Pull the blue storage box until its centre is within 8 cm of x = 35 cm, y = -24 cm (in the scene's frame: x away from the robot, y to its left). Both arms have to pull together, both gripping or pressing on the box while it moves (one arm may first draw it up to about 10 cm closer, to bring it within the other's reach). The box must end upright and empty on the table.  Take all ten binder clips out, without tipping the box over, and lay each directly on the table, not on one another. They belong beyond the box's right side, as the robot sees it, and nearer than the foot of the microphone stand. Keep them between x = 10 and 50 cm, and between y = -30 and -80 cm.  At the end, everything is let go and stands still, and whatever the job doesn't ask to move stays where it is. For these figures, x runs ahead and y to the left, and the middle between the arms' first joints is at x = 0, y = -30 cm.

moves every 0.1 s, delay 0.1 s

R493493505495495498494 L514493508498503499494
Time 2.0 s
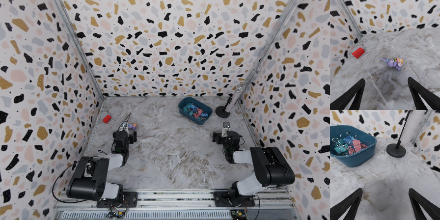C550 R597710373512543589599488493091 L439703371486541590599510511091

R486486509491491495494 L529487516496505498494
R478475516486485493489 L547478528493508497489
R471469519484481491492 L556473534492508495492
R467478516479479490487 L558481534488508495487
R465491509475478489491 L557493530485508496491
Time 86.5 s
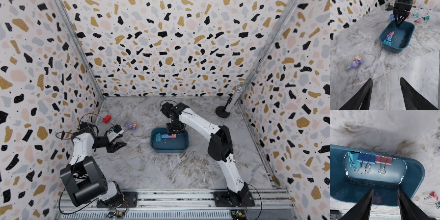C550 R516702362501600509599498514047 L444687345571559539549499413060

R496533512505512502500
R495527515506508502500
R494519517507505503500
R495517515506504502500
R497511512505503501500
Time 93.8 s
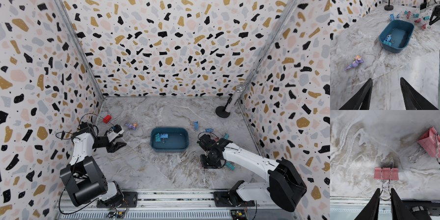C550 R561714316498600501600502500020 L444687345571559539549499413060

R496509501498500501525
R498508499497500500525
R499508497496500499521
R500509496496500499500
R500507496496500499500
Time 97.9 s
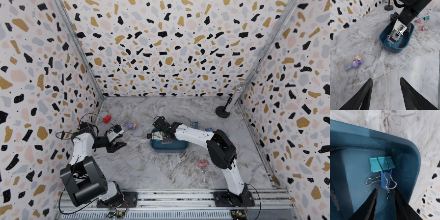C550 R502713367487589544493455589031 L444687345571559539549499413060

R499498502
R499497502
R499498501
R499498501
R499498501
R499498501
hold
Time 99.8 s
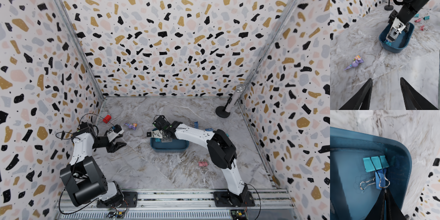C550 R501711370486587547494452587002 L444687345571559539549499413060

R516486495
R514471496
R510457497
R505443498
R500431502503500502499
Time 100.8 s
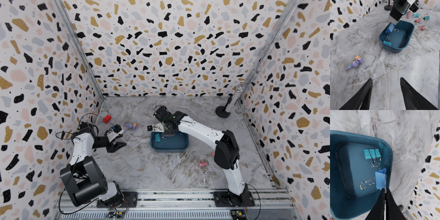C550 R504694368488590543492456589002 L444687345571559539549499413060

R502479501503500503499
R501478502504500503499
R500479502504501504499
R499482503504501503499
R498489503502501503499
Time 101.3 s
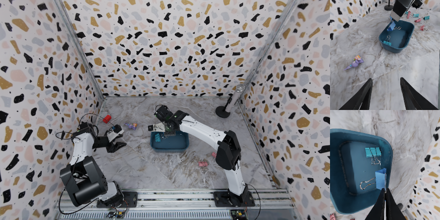C550 R505691368488589544492455589002 L444687345571559539549499413060

R498496503
R498500503
R499501502
R498502501
R499503501
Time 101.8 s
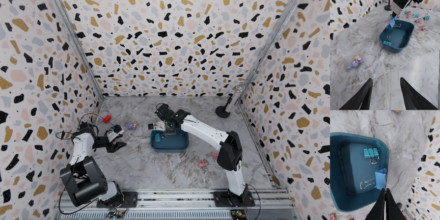C550 R505688368486588545493454588002 L444687345571559539549499413060

R499503501
R499503501
R499503501
R499503501
R499503501
R499503500
R499504500
R500504500
R500504500
R519504500500496499499
R539504499501492499499
R566501497501487499499
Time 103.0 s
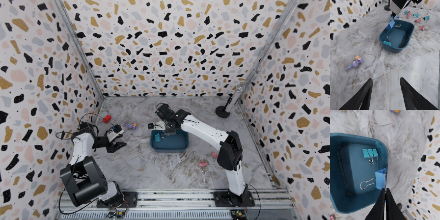C550 R505688369485588545494454588002 L444687345571559539549499413060

R580486498504483502499
R579475500508479506499
R576477499509476506499
R571488497507473504499
R569499495505471502499
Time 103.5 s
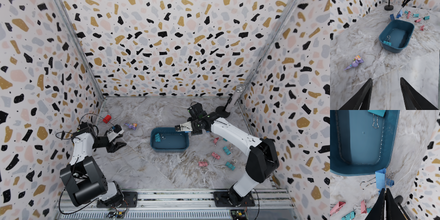C550 R544690369481588543484454587002 L444687345571559539549499413060

R545522493504475501499
R521540490503480501499
R497553490503483501499
R491554495504488502499
R492541502505492502499
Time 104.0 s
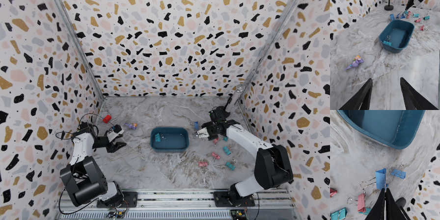C550 R561703366473588538470454584002 L444687345571559539549499413060

R493529504505494502499
R493511504505495502499
R495504501504496502499
R496504496501496501540
R498505494500497501540
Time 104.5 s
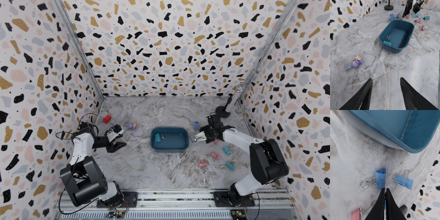C550 R560711369470586542468450580008 L444687345571559539549499413060

R498505492499497500529
R498506491498497500500
R499505492498497500500
R500502495
R500501496
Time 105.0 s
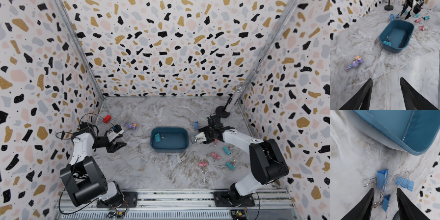C550 R559712368469586541466450580044 L444687345571559539549499413060

R500500497
hold
hold
hold
hold
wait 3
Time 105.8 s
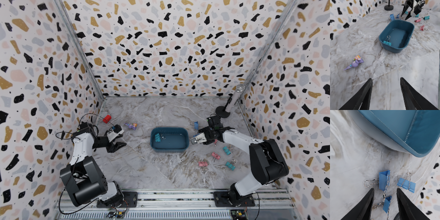C550 R559713367469586540465450580044 L444687345571559539549499413060

hold
hold
hold
R504488495
R508476489
R507465485499501500500
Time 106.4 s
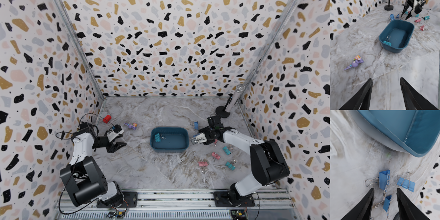C550 R560711366469586540465451580044 L444687345571559539549499413060

R505461485
R477469495492504502500
R452477506487506503500
R429485512482510504500
R423495511479514504500
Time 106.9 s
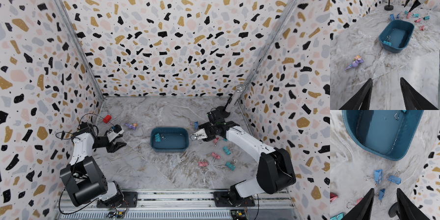C550 R551697365466586537467452581044 L444687345571559539549499413060

R424502506477517503500
R425505502477519503500
R424507500477519502500
R424510497477519502500
R435519497479517501500
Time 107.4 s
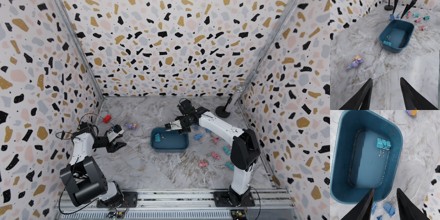C550 R520694368463590522478468592044 L444687345571559539549499413060

R446527495481515501500
R467539495486511499500
R479545498490508499500
R486542500494505499500
R486538503497503500500
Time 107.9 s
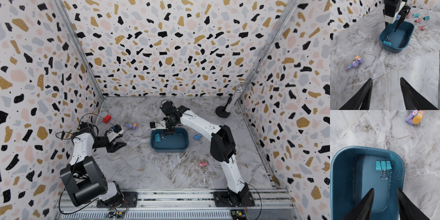C550 R500703368464593510491486599044 L444687345571559539549499413060

R486534503
R486532502
R488525501
R491520501
R494516500
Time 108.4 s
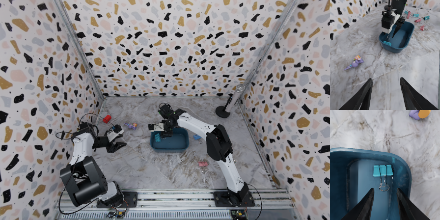C550 R497710369464593510493486599044 L444687345571559539549499413060

R495515499
R495515499
R495516499
R496514499
R497509499
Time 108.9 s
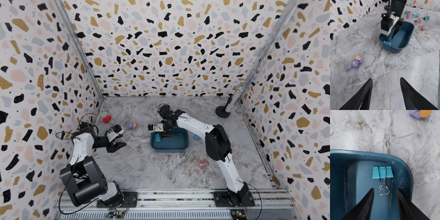C550 R496713369464593510493487599044 L444687345571559539549499413060

R498502500
R499498501
R499497501
R500498501
R500498500
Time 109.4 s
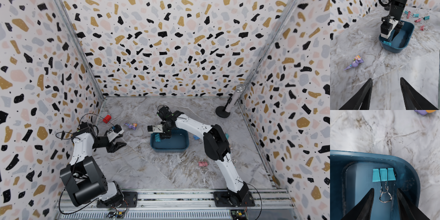C550 R496715369465593509494488599044 L444687345571559539549499413060

R500498500
R500498500
R500498500
R500498500
R500498500
R500498500500500500460
R500498500500500500460
R500498500500500500477
R500498500500500500481
R500498500500500500481
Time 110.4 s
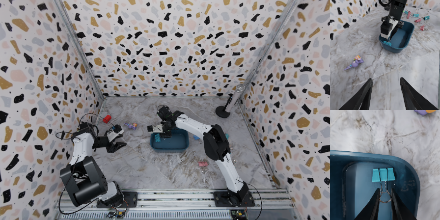C550 R496715369465593509494488599020 L444687345571559539549499413060

R500498500500500500481
R500484500
R500469500
R500456501
R501452499
R510451493500500500490
R518452488500501500490
